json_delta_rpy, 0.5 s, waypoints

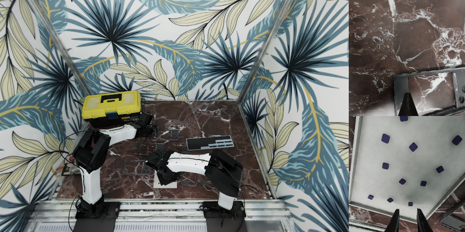R 132 -36 30, -1 -1 -100, 41 -91 0, 23. L 435 67 35, 49 -27 -83, -5 -96 29, 0. Camera -110 -61 878, 62 -1 -78, -1 -100 0

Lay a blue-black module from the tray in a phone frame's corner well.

{"right": {"position": {"x": -0.6, "y": -2.2, "z": -8.9}, "rotation": {"roll": -0.1, "pitch": 0.0, "yaw": -0.1}, "grip": 0.23}}
